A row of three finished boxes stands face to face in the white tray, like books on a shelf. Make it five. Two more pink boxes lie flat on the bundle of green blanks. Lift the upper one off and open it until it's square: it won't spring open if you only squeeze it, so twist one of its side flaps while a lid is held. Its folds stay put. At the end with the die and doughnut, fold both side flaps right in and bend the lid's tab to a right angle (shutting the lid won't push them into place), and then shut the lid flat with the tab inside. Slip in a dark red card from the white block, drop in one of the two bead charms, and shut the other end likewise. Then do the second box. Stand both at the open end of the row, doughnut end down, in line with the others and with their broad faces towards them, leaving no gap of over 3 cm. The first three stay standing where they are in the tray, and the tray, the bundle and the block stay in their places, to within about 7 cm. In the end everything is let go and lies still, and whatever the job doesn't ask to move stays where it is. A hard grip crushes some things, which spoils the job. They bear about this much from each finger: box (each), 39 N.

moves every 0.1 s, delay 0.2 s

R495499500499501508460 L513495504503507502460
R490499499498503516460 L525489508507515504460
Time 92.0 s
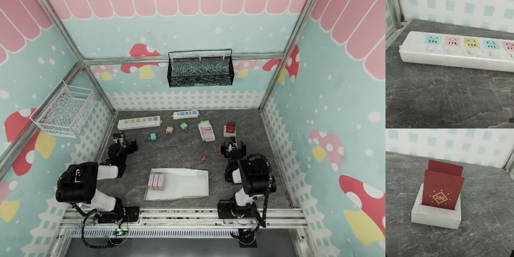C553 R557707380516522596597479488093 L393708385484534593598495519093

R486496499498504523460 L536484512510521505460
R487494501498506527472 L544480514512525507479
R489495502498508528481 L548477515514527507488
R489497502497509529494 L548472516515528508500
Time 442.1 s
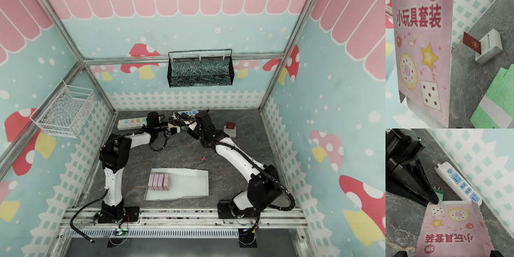C553 R495669385461552576559451564062 L485690402596511525505583445001

R490497499512486475500
R490498499512486475500
R490498499511486476500
R490499498511486476500
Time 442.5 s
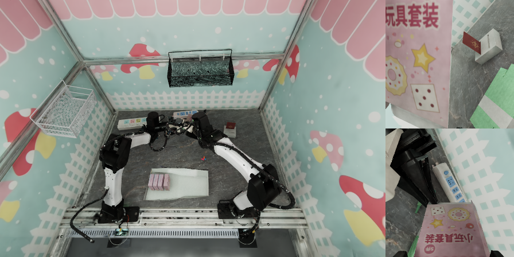C553 R493668385462552577538433564062 L485690402596511525505583445001

R490499498511486476500
R490500497511486476500
R491501497511486476500
R491501497512486476500
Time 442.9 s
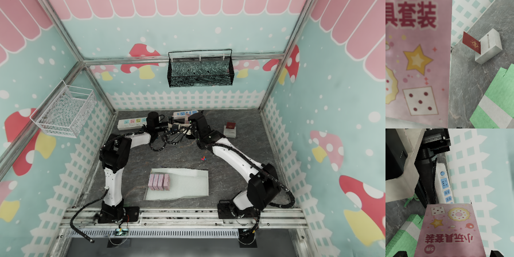C553 R491668384462551577510419558062 L485690402596511525505583444001

R493501498508490482500
R495501499505494488500
R496502500503497492500
R497501501502498495500
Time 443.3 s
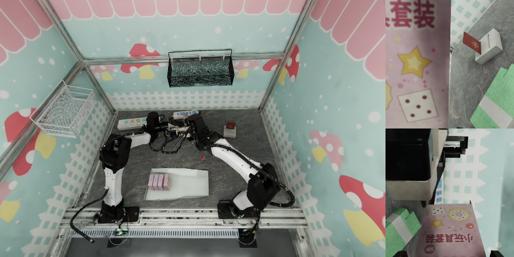C553 R489668383462551578492415552062 L485690402596511525505583445001

R497501501501499496500
R497502501501499496500
R498501501501499497500
R498501500
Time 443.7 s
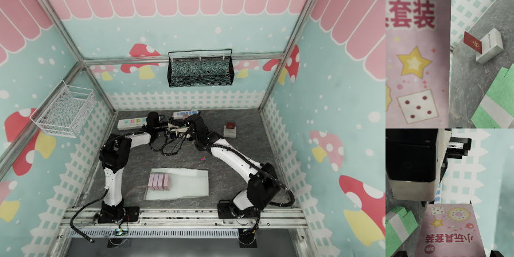C553 R489668383463550578488414550062 L485690402596511526505583445002

hold
hold
hold
hold
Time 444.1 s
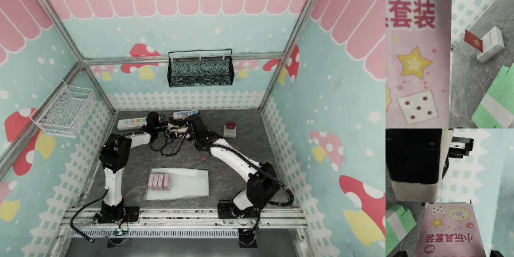C553 R489668383464550578486414549062 L485690403596511527506583445002

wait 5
R501500499499497502500
R501500499498494504500
R502500499498491505500
R501499498498488507500
R502499497498487507500 L500498499
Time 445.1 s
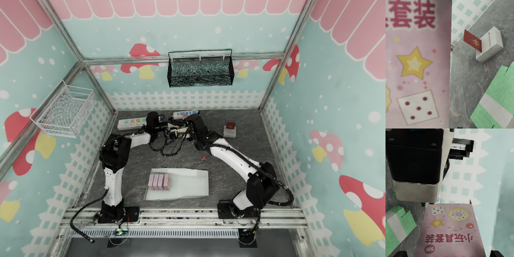C553 R489668383461551577486414550062 L485690402596512526505583444002

R502499496499487508500 L501497499
R503499496499487508500 L501498499
R503499495500487508500 L501498499
R503499496500487508500 L501498499
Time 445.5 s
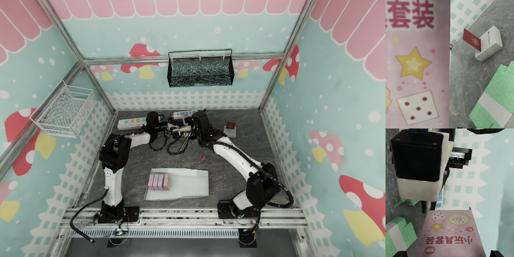C553 R489668383450551570485415551062 L484690403596512526505582444002

R503499495500487508500 L501498499
R503499496500487508500 L501498499
R503499496500487508500 L501498499
R503500496499487508500
